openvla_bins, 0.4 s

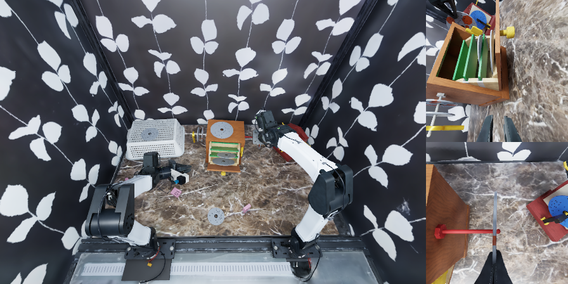R 240 -23 865, 9 0 100, 100 3 -9, 3. L -121 129 841, 85 -9 52, -5 97 24, 13. Camera 856, 1 -64 -77

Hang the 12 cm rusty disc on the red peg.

128 128 128 127 132 127 0 128 128 128 128 128 128 34
